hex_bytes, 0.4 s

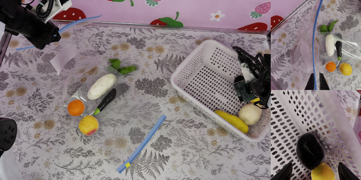R 414 752 433, 18 81 56, 89 -37 25, 72. L -205 528 447, 31 87 39, 72 5 -69, 8. Camera 839, 2 88 48, 100 -2 0

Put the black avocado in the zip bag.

7D77E58F480080080037F800800800800800800FFF
